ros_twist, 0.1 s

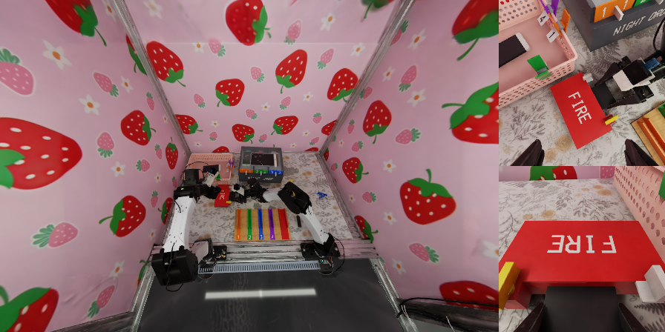R 333 184 17, 5 93 -36, 100 -6 -2, 60. L 292 274 205, 55 -32 -77, -50 -86 0, 72. Camera -119 87 893, 63 -2 -77, -3 -100 0

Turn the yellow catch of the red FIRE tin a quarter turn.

right_twist: {linear: {x: 0.000, y: 0.000, z: 0.000}, angular: {x: -0.04, y: 0.01, z: -0.01}}
right_gripper: {position: 0.019}
left_twist: {linear: {x: 0.000, y: 0.000, z: 0.000}, angular: {x: 0.00, y: 0.00, z: 0.00}}
left_gripper: {position: 0.072}
